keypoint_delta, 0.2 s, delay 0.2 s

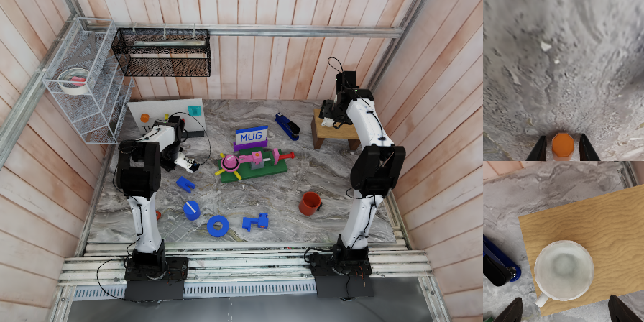R 372 770 700, 14 86 49, 96 0 -28, 76. L -277 935 567, -26 96 3, -24 -3 -97, 28. Camera 950, 2 84 54, 100 -2 0

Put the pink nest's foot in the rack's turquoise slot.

R500500500496500501504500499 L504477492503499488502503488
